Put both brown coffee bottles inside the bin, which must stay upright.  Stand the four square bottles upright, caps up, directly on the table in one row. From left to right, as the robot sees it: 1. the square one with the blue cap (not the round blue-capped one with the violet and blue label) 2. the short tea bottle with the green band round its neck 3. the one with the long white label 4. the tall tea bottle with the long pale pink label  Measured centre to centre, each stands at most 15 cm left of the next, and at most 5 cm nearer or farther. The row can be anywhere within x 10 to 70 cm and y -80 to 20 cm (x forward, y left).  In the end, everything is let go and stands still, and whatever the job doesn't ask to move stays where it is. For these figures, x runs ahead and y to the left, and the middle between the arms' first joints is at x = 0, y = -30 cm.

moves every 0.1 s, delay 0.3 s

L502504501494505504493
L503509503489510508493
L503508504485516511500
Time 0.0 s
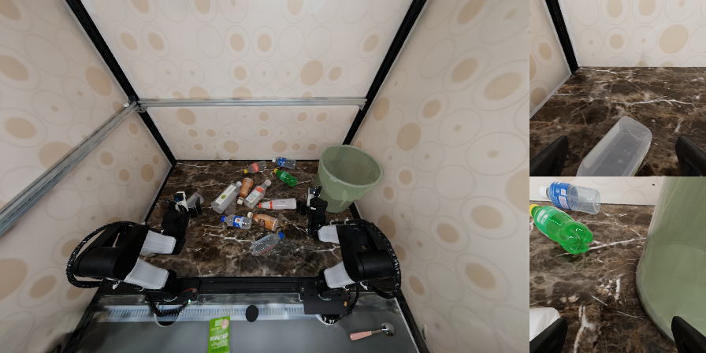C550 R564682363512547588599491492095 L408671359487520597599507512095

L502504506484519512500
L503502504482521511500
L504504499480523511500
L504507494477524509500
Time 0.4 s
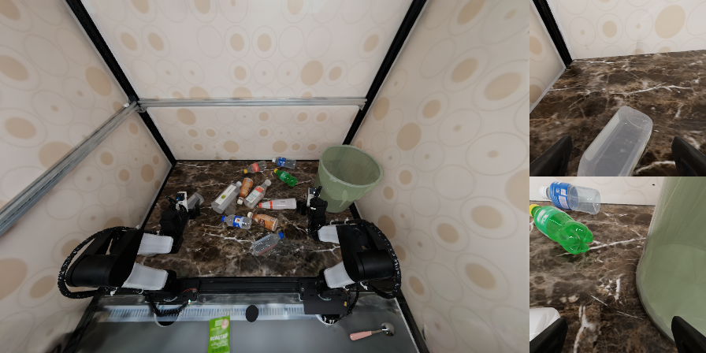C550 R564682363512547588599491492095 L407674359494531595599515502089

L503507489476525506500
L501508486475525502500
L499508484475525499500
L498504482477523496500
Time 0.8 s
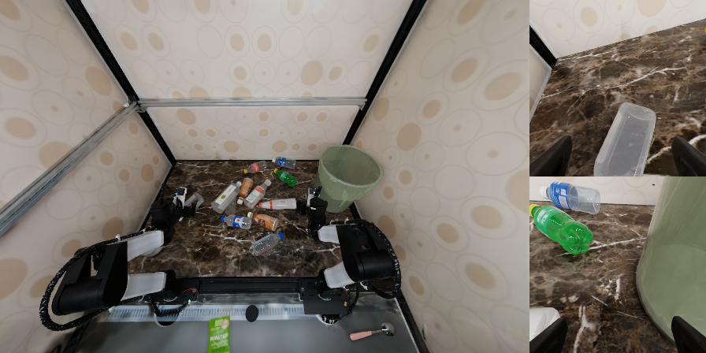C550 R564682363512547588599491492095 L406673360505545589596522484089

L499503482479521494500
L503503482483517493500
L505502482487514492500
L505500484490511492500
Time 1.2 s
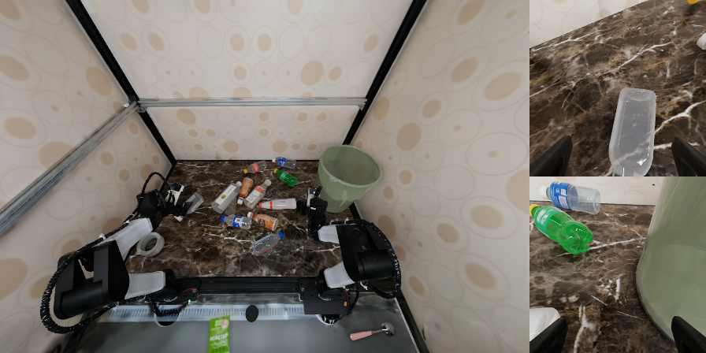C550 R564682363512547588599491492095 L400673358521564574591515461089

L502497488492509492500
L501493491493508493500
L500492492494507493500
L501493495497505495500
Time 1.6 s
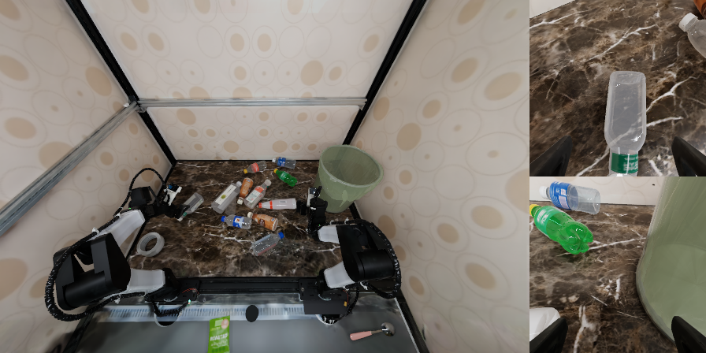C550 R564682363512547588599491492095 L399674354531571563587505452089

L502494497499503496500
L504495499500503497500
L504494500501503497500
L504494500501503497500
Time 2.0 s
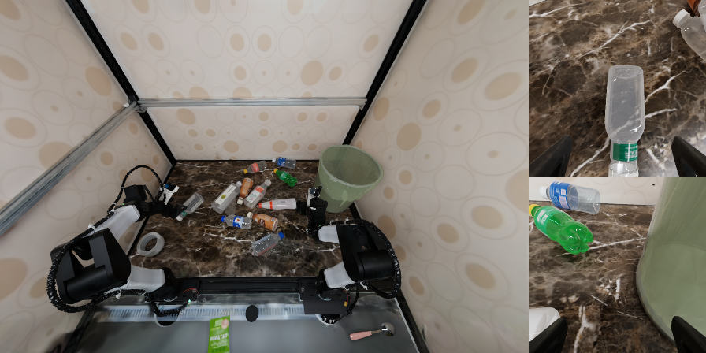C550 R564682363512547588599491492095 L398673353534573559586501449089

L503494500501503497500
L503495500500502497500
L503495500500502497500
L502495501
L501496501
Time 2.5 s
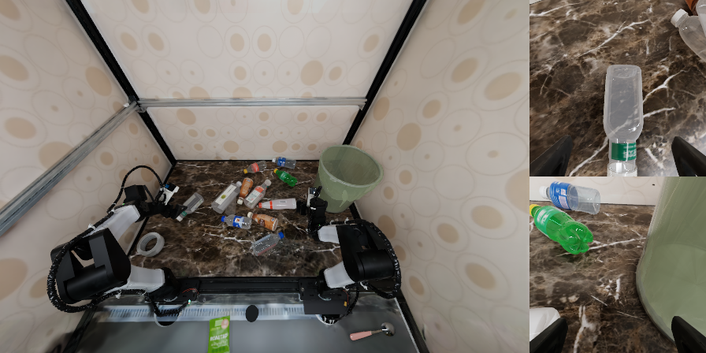C550 R564682363512547588599491492095 L398673352535573559586500449089

L501498500
hold
hold
hold
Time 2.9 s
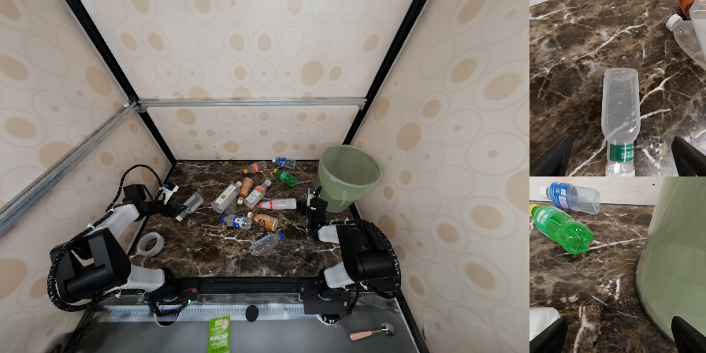C550 R564682363512547588599491492095 L399672352537572559585499447089

hold
L500513507501499501500
L500527514502497502500
L500531516502496502500
L504538512500497502500
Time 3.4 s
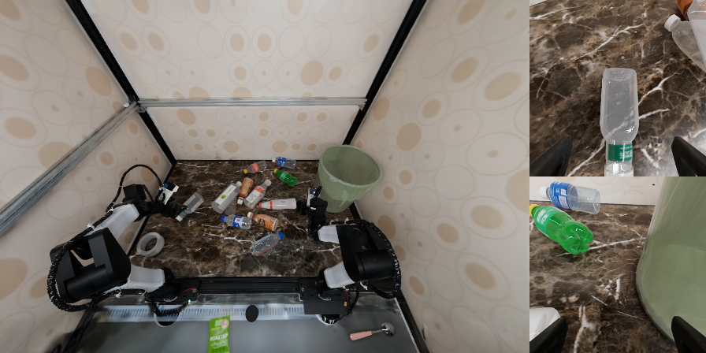C550 R564682363512547588599491492095 L399672352538572558585498447089

L505534511500497502500
L505529509500497502500
L505527506499497502500
L504523504500497502500
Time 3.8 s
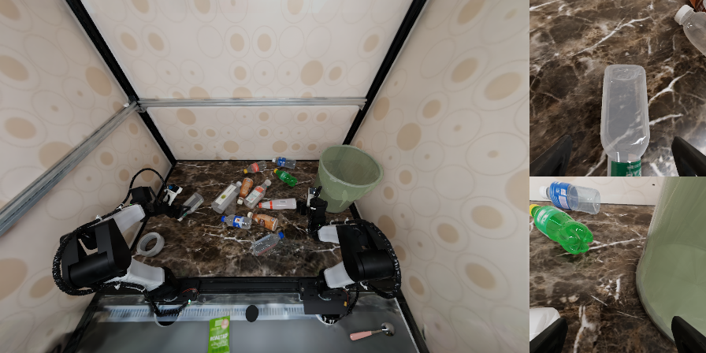C550 R564682363512547588599491492095 L400681356538571559585498448089

L504521503499498502500
L504520501
L503515501
L503514500
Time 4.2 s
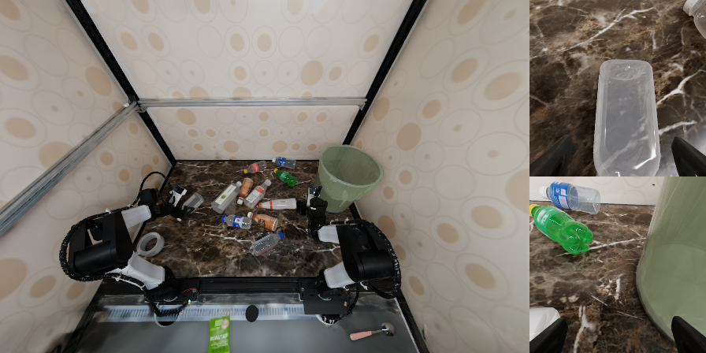C550 R564682363512547588599491492095 L401687358538572559585497448089

L503514500
L504516500499499501500
L504515499
L503510498
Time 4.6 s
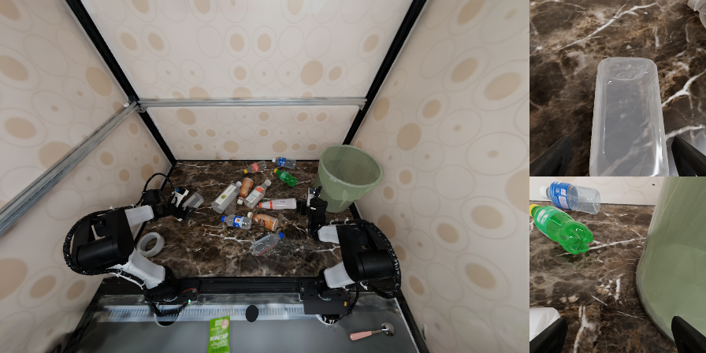C550 R564682363512547588599491492095 L402690359538571559585498447089

L503504498500500501500
L503503497
L503503497
L503503497
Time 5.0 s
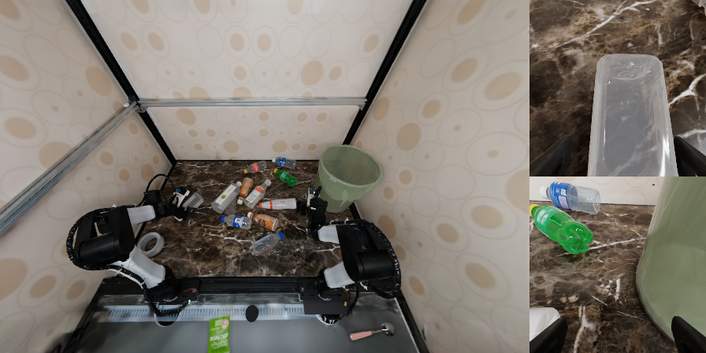C550 R564682363512547588599491492095 L402692360538571559585498447089

L503503497
L503503497
L503503497
L503502498
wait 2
L498499501
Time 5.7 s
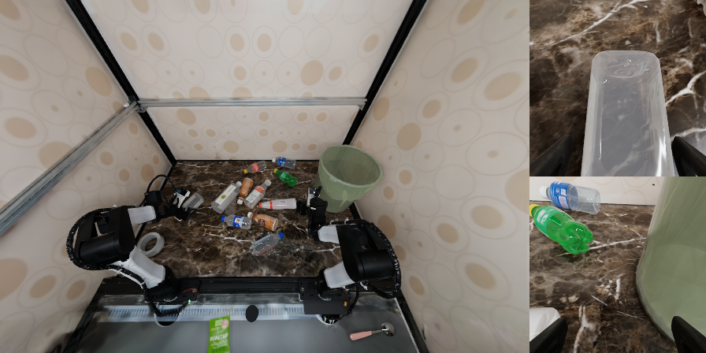C550 R564682363512547588599491492095 L403693359539572558585497447089

L498499501
hold
hold
hold
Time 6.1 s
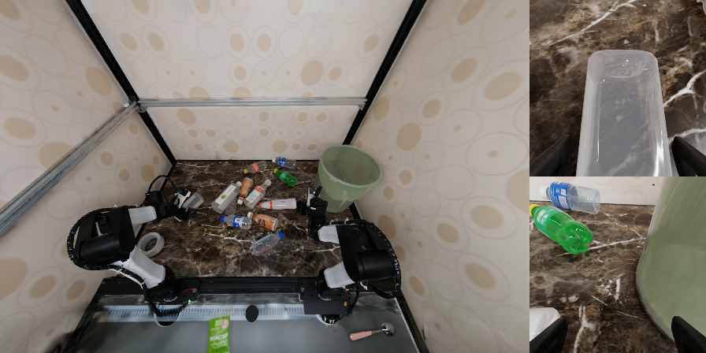C550 R564682363512547588599491492095 L403693359538572558585498447089

hold
L500499500500500500460
L500499500500500500460
L500500500500500500460
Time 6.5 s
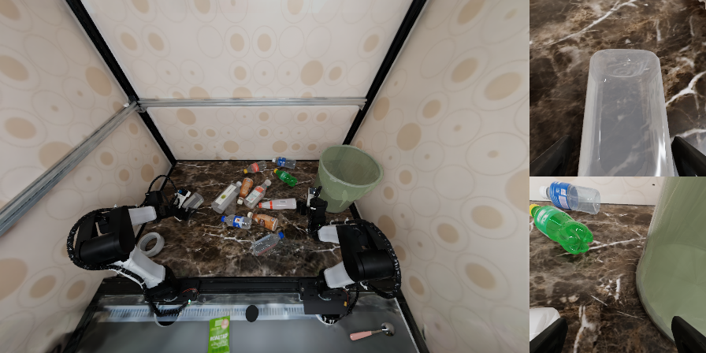C550 R564682363512547588599491492095 L403693359538572558585498447089

L500500500500500500460
L500500500500500500460
L500500500500500500460
L500500500500500500460
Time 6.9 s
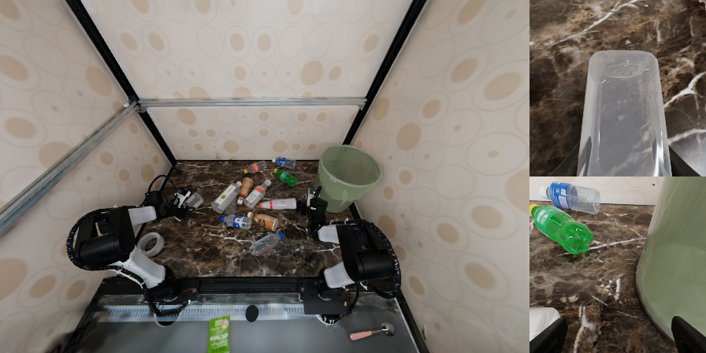C550 R564682363512547588599491492095 L403693359537572559585499447054

L501487498499500500490
L501475497497500499490
L501467497497501501490
L499465500498502504490
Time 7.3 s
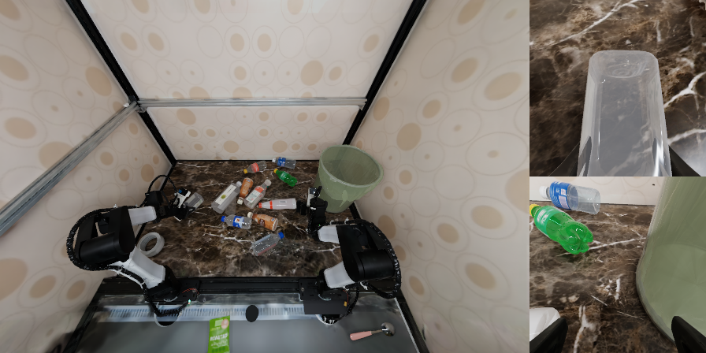C550 R564682363512547588599491492095 L403693359537572558585499447054

L497474501496503507490
L496483501493504509490
L493490509492507516490
L491492515493510521490
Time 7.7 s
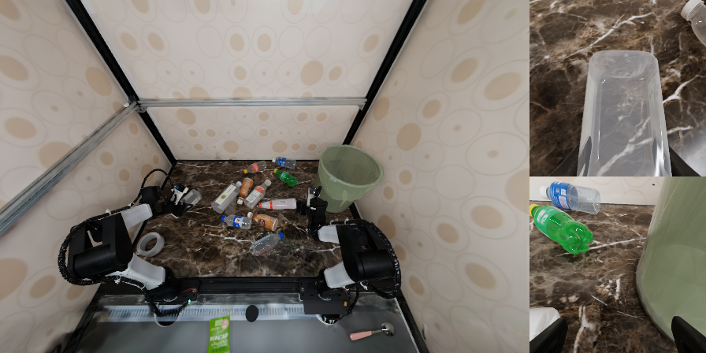C550 R564682363512547588599491492095 L403682359535573558585501447054

L490496521493513524490
L489503521492513526490
L488505520491514527490
L488503519492514527490
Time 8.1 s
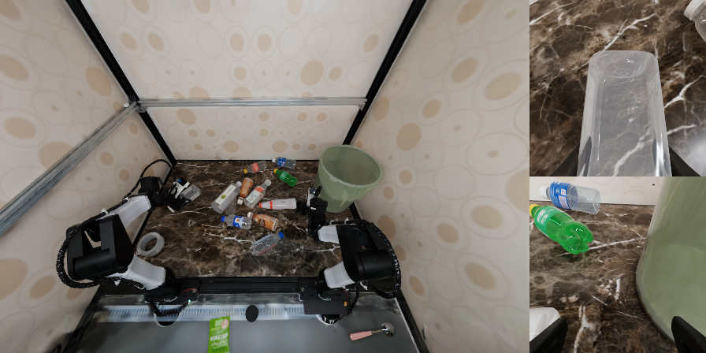C550 R564682363512547588599491492095 L402676365527580554580513441054

L487500520492514527490
L487499520492514527490
L487498520492514527490
L488498519491514527490
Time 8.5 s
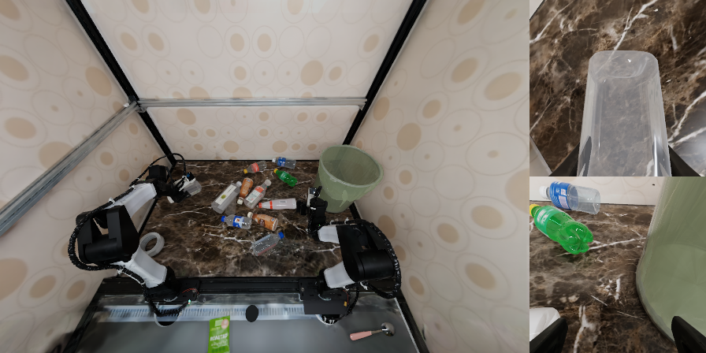C550 R564682363512547588599491492095 L400675373512587548566529430054

L488499518490514527490
L489499518490513527490
L489501516489513527490
L490502514488513526490
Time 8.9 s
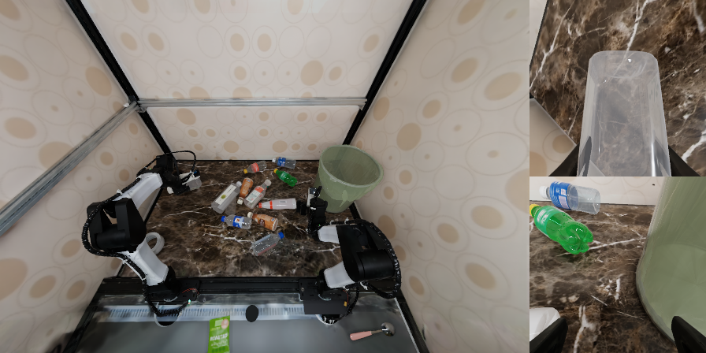C550 R564682363512547588599491492095 L398672380498590544549539422054

L490504513487513526490
L490505513486513526490
L490506512485513527490
L491507511485513527490
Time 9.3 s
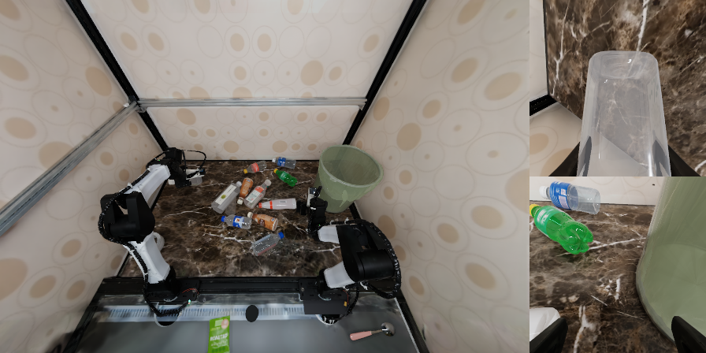C550 R564682363512547588599491492095 L397670387481590540526544414054

L491507510485513527490
L491506510484512527490
L491504511484512527490
L492503511484512528490
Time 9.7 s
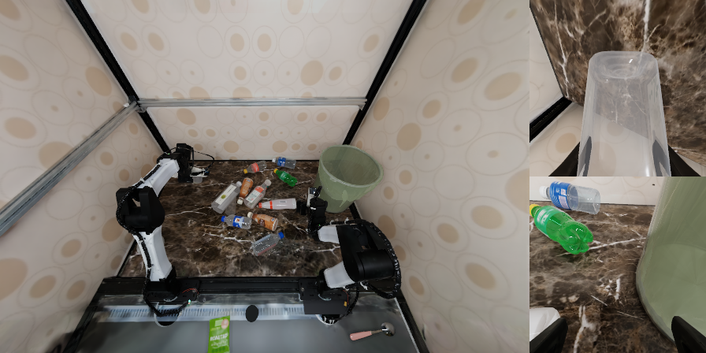C550 R564682363512547588599491492095 L397670393465587535504539408054

L494503509484511527490
L495503509485510526490
L496505508485509525490
L496507506485508524490
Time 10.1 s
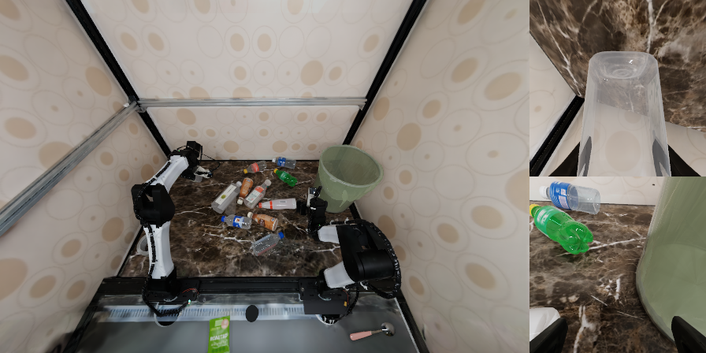C550 R564682363512547588599491492095 L398670398451581532485528405054

L494507501488506518490
L492510498489504514490
L491511495490502511490
L492514496490501510490
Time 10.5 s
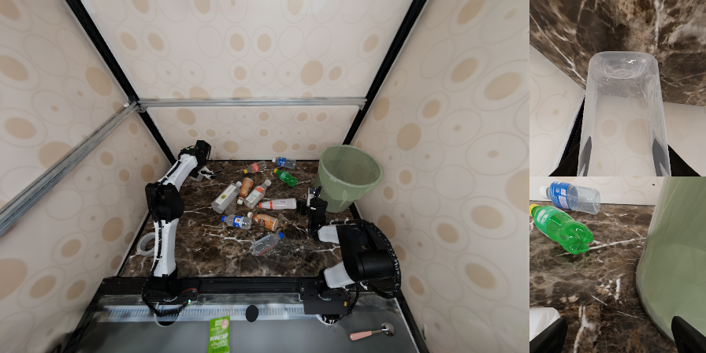C550 R564682363512547588599491492095 L399670402441574532473518406054

L494517497490501509490
L495517498490501509490
L495513497491501508490
L495509497494500506490
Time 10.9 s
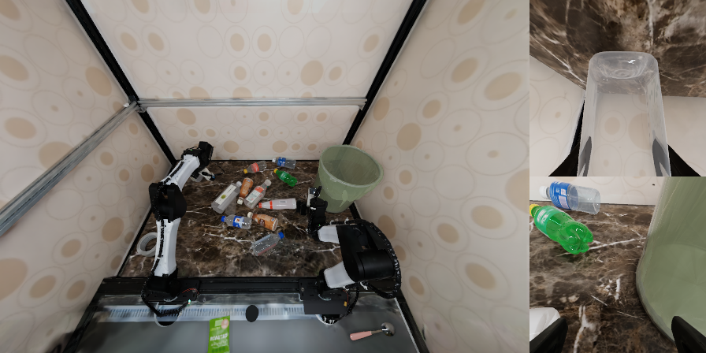C550 R564682363512547588599491492095 L398672403437572529469511406054

L494506498497499504490
L494505498497499504490
L495505498497499504490
L494505498497499504490
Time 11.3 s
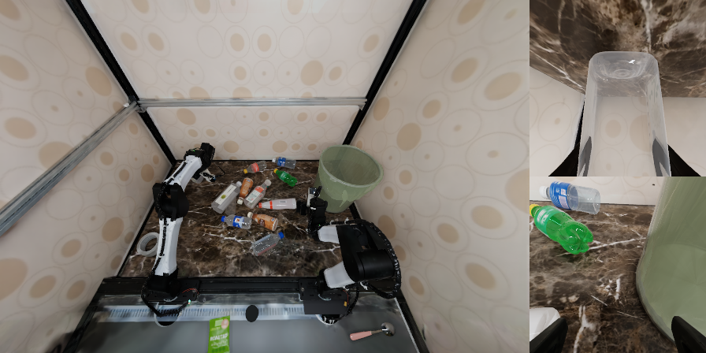C550 R564682363512547588599491492095 L399673403436571528468508406054

L494506498497499504490
L494505498497499504490
L494506498497499504490
L495505498497499504490
L496505498497500503490
L497503498498500502490
L498500498
L498500498
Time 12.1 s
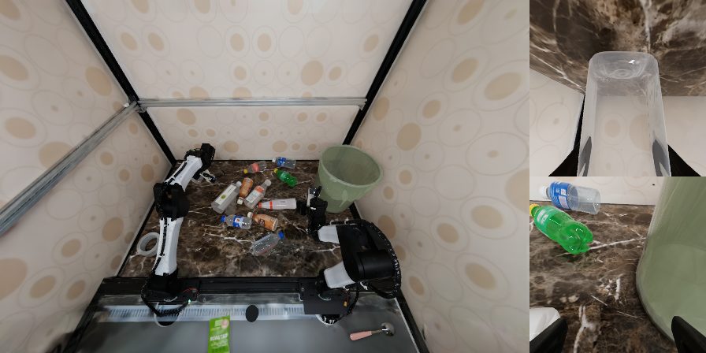C550 R564682363512547588599491492095 L398675403434570526469506405055

hold
hold
L499509497497500500490
L499516496495500500490
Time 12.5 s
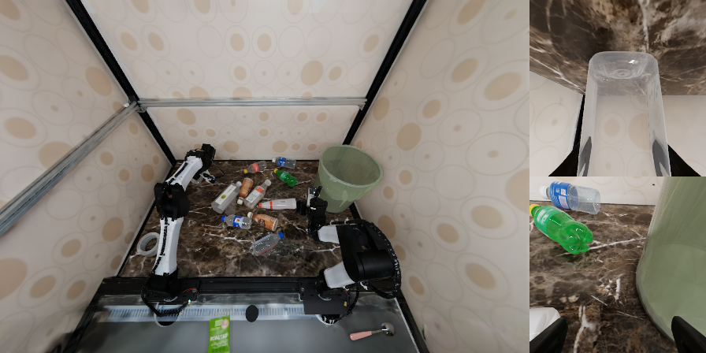C550 R564682363512547588599491492095 L398675403433569526469506405055

L499520495494500500490
L499524494493500500490
L499523494493500500490
L499520495494500500490
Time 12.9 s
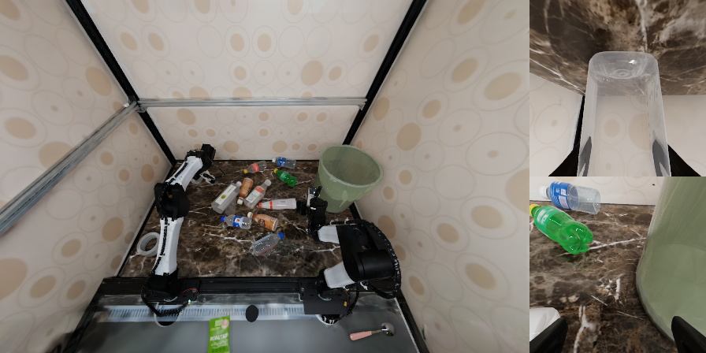C550 R564682363512547588599491492095 L398676402433570525468504405055

L499518495494500500490
L499514497497500500490
L500511500
L500508500
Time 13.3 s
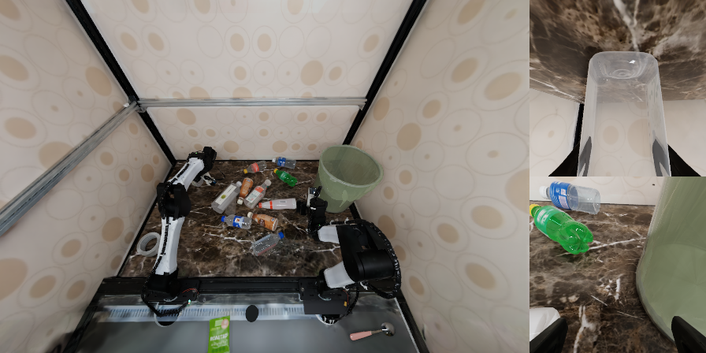C550 R564682363512547588599491492095 L397680402433570522468500405055

L500506500
L500503500500500499531
L500500500500500499531
L500501500500500499526
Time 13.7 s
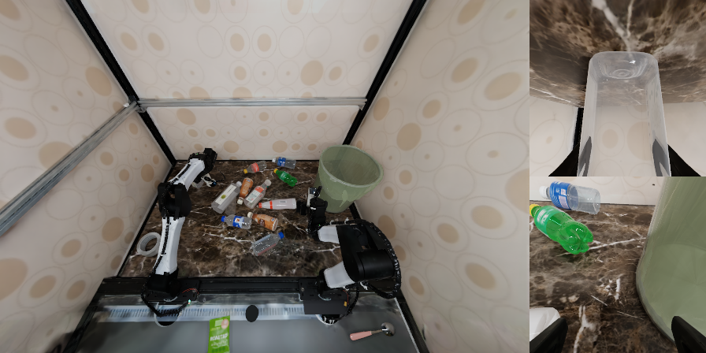C550 R564682363512547588599491492095 L397682401432571521468498405055

hold
hold
hold
hold
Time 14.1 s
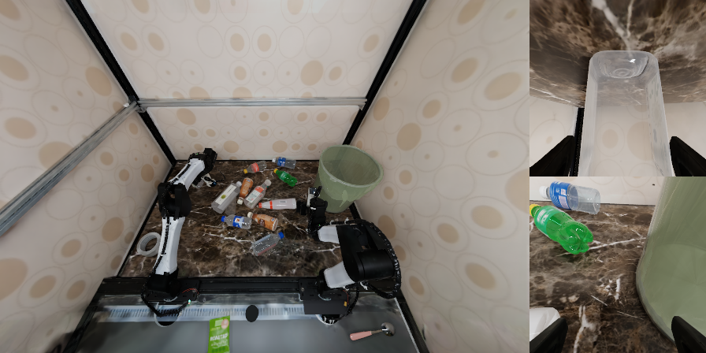C550 R564682363512547588599491492095 L397682401432571521468498405084

L506489496503499500500
L512478492505498500500
L519469494510498497500
L524457501516498494500
L528453495515498492500
L528459486512497489500
L532470476508494483500
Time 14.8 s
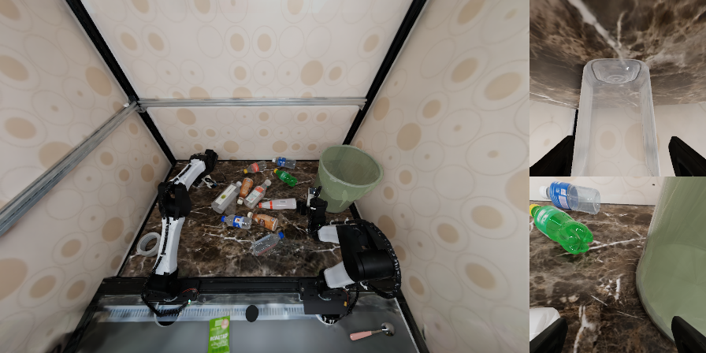C550 R564682363512547588599491492095 L400680399433571522469500405084

L536477471506492479500
L530483478505493482500
L532484475504493481500
L535483472503491480500
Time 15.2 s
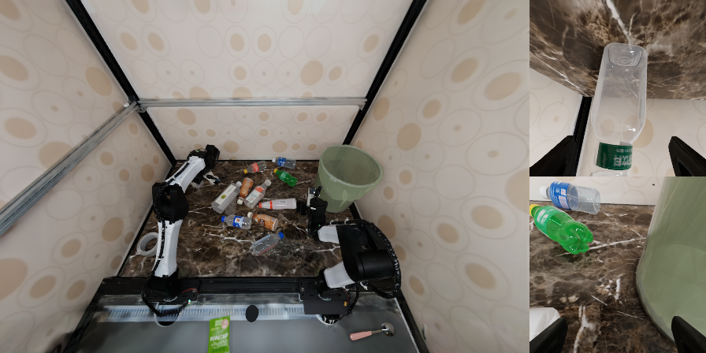C550 R564682363512547588599491492095 L407670395439574527473512405084

L537481469503491480500
L541477468504490480500
L543475467505490480500
L543475466504489481500
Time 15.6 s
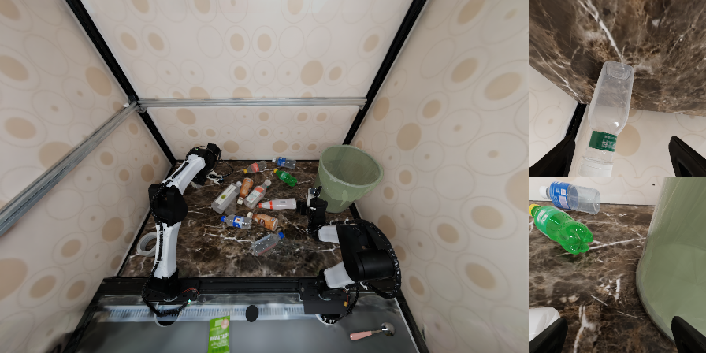C550 R564682363512547588599491492095 L414668390447581525480516403084

L533481472503491484500
L533484472502491485500
L534486470501490485500
L539485466501490485500
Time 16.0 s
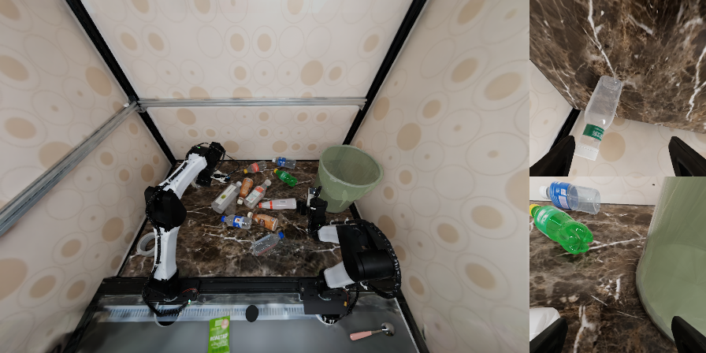C550 R564682363512547588599491492095 L426662382458587524490522403084

L534486471501492487500
L533487469500491487500
L533489468499490487500
L537491464499489486500
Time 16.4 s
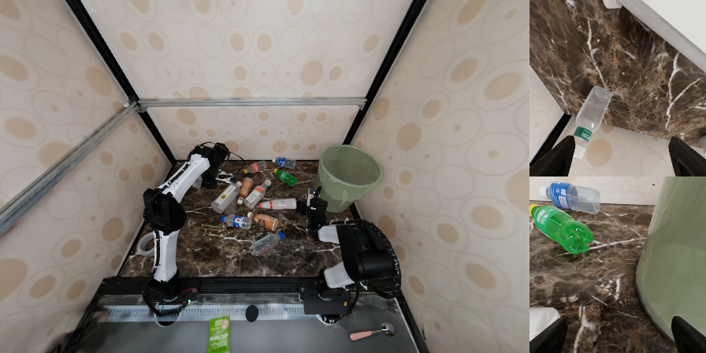C550 R564682363512547588599491492095 L435660376465591523498524403084

L532491470499492488500
L532492469498492489500
L533494468498491489500
L536496463497490489500
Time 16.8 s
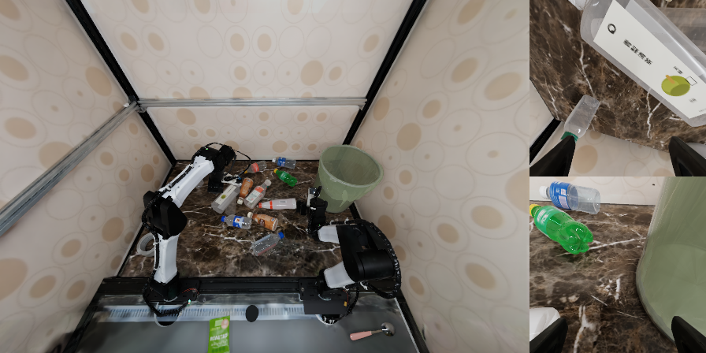C550 R564682363512547588599491492095 L445659368471594520506523403084

L530495468497492490500
L531496469497491490500
L531498469496490491500
L534502465495489491500
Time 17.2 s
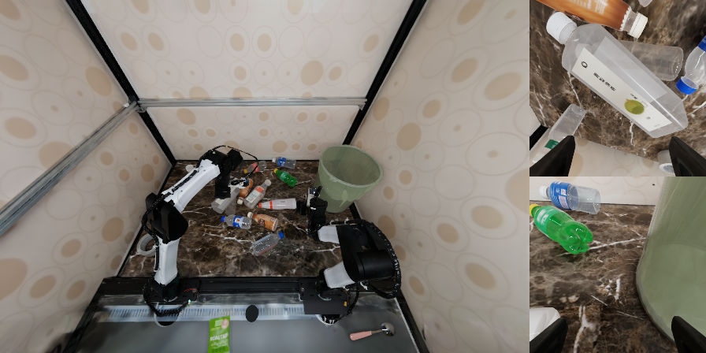C550 R564682363512547588599491492095 L456660359477596516513520403084

L529501469495491492500
L530504469495491492500
L531506469495490492500
L535509466495490493500
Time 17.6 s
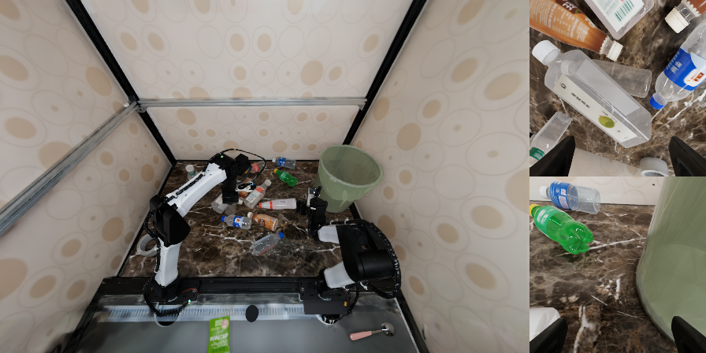C550 R564682363512547588599491492095 L465661353481597513520517403084

L532507471496492493500
L533507471496491493500
L533508471495490492500
L536510468495489492500
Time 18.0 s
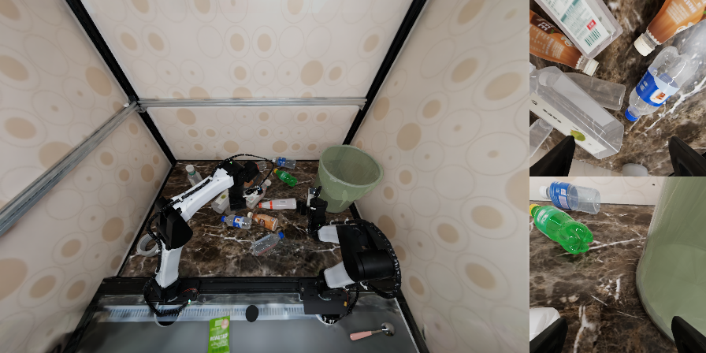C550 R564682363512547588599491492095 L472663346484598510525514404084

L531510472495491493500
L531511470495491494500
L530512468494491495500
L533514464493491495500
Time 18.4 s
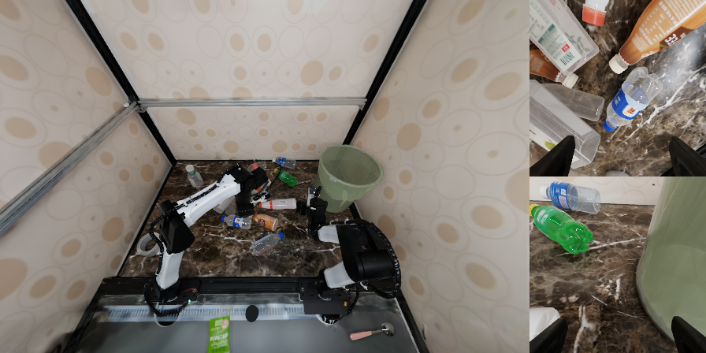C550 R564682363512547588599491492095 L481664338488599508531511406084

L527513469493493496500
L526515467493493497500
L525516465493492498500
L527516462492492498500
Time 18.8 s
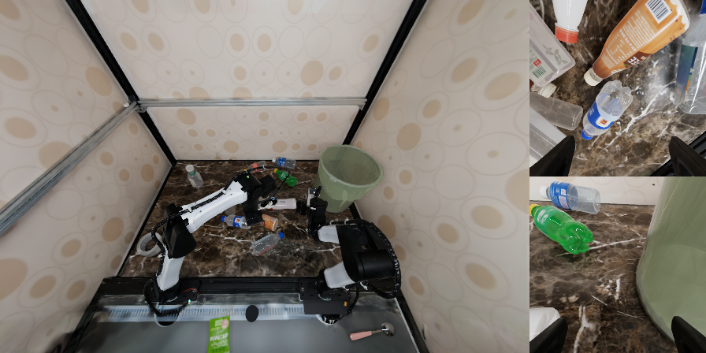C550 R564682363512547588599491492095 L490666330492600505536508407084

L524514466493493498500
L520513468493493498500
L516510472494493499500
L514509474494494499500
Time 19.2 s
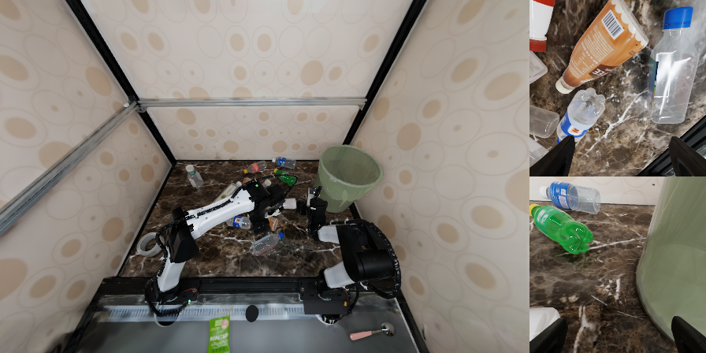C550 R564682363512547588599491492095 L498669320494600501539503408084

L513509475495495500500
L511508478495496500500
L509508481495496500500
L508507483495496500500
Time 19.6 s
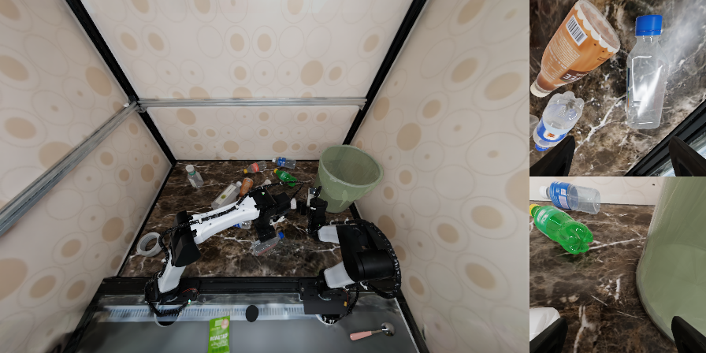C550 R564682363512547588599491492095 L502670314495600500543502410084

L508507484495496500500
L507507485495497500500
L505503490496498499500
L504499494498499499500
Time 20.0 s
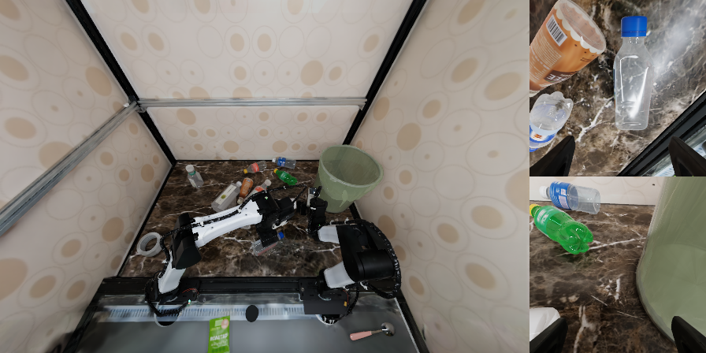C550 R564682363512547588599491492095 L503671311494600499544501410084

L503499495
L503499494
L503499494497499499500
L503499494497499499500
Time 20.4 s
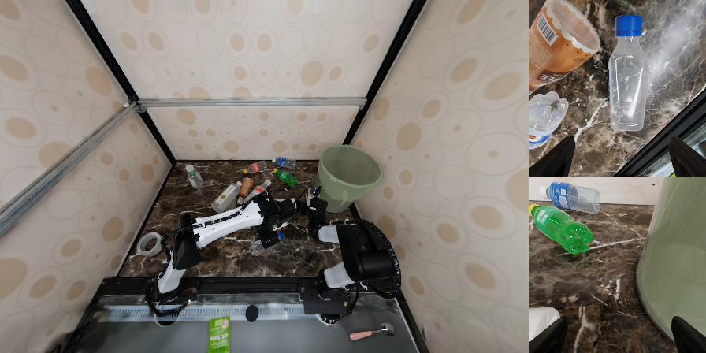C550 R564682363512547588599491492095 L504671310494600498545501411084

L503499494498499499500
L503499494498499499500
L503499495
L503499495
L502499496
L501500498
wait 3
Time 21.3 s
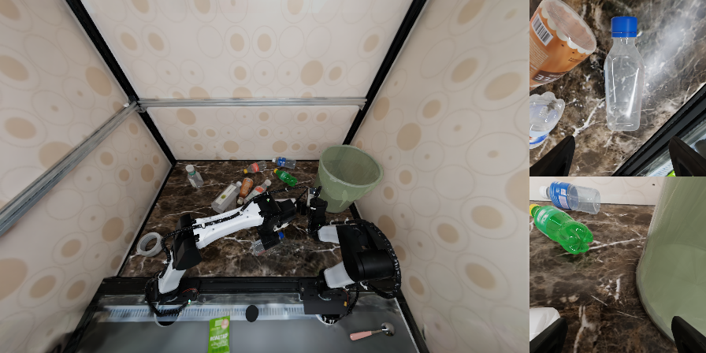C550 R564682363511547588599491492095 L505671309495600497545499411084

L503515501499498500500
L507529501498496500500
L510541501498495500500
L505549500497497503500
L501546501498499503500
L500536501499500502500
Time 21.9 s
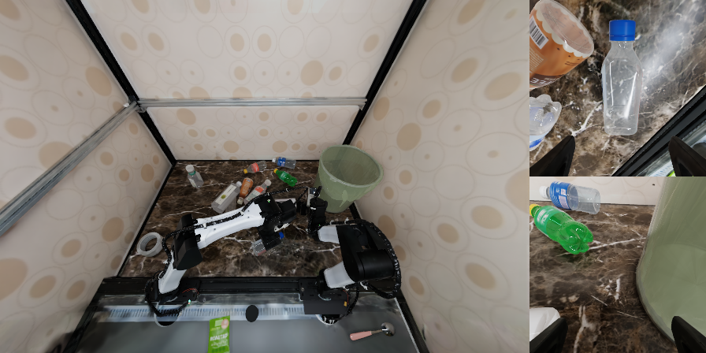C550 R564682363511547588599491492095 L506674309496600496547498412084

L498529501500501501500
L498525501500501501500
L497524500
L496522500500501502500
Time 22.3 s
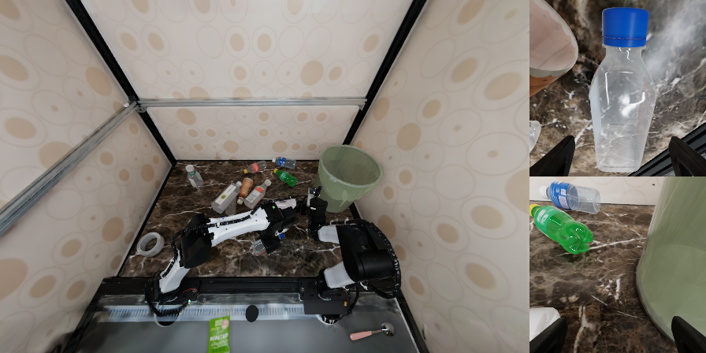C550 R564682363511547588599491492095 L506687309492599493549498413084

L496518500
L496516499
L495516499499501502500
L494517498
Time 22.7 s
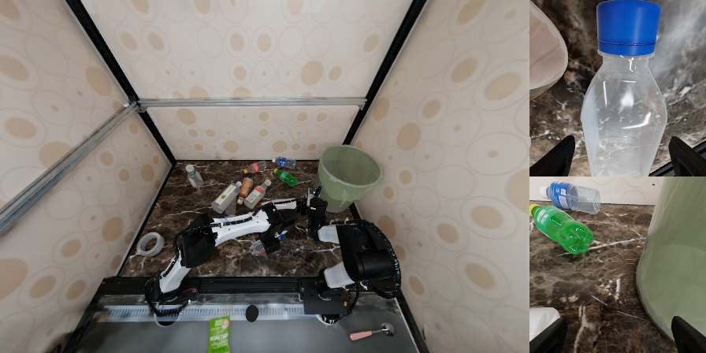C550 R564682363511547588599491492095 L506691308491599493549498413084

L495512499
L495507499
L496505500
L496505500
